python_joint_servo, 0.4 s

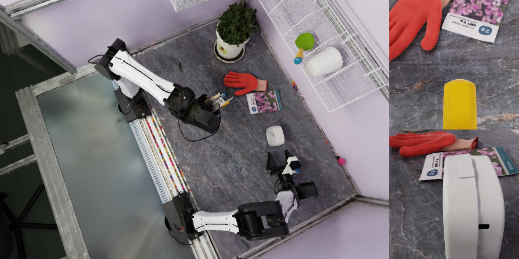R joints -11 136 85 -12 -79 -56, 488 -233 64, 28 94 -18, 95 -30 -9, 76. L joints -57 93 81 -52 -40 -50, 299 47 218, 72 7 -70, 5 -100 -4, 16. Camera 117 -124 941, 9 17 -98, 90 -43 0
right.servo_j([-0.196, 2.365, 1.490, -0.210, -1.384, -0.981])
right.gripper.move(0.076)
left.servo_j([-0.999, 1.623, 1.422, -0.911, -0.700, -0.870])
left.gripper.move(0.016)

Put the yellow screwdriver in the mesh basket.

right.servo_j([-0.230, 2.169, 1.310, 0.084, -1.361, -0.725])
left.servo_j([-0.713, 1.388, 1.491, -0.976, -0.668, -0.568])
left.gripper.move(0.009)
